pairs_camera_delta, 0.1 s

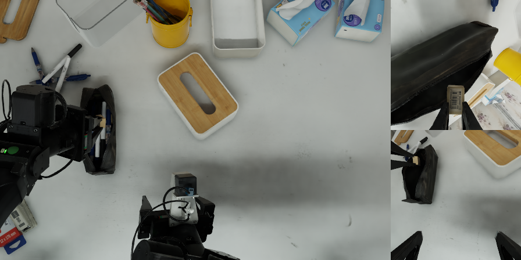R -51 136 730, -29 -51 81, 95 -4 32, 88. L -207 -13 788, 37 -23 90, 13 -94 -30, 14. Camera 868, 2 -23 -97

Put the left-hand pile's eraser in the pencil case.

R: position x=+0 y=+0 z=+0 rotation rx=-0.1 ry=-0.1 rz=-0.1 grip=+1 | L: position x=+4 y=+7 z=+19 rotation rx=-1.1 ry=+0.4 rz=-0.2 grip=-14
